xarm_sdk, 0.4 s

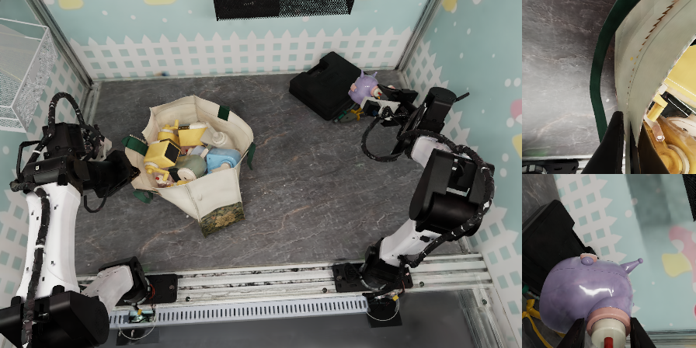R 454 -365 202, 90 39 -20, 32 -26 91, 34. L 243 284 188, 48 -32 -81, 30 -81 50, 3. Camera -158 1 873, 49 -3 -87, -6 -100 0
right.set_servo_cartesian([454.4, -365.2, 201.7, 102.7, -20.7, 108.7])
right.set_gripper_position(301)
left.set_servo_cartesian([243.1, 283.9, 188.0, 148.2, -17.1, 30.8])
left.set_gripper_position(30)

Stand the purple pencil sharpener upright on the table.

right.set_servo_cartesian([448.6, -457.3, 148.5, 97.3, -1.6, 102.2])
right.set_gripper_position(0)
left.set_servo_cartesian([243.0, 283.8, 187.9, 148.2, -17.1, 30.8])
left.set_gripper_position(0)
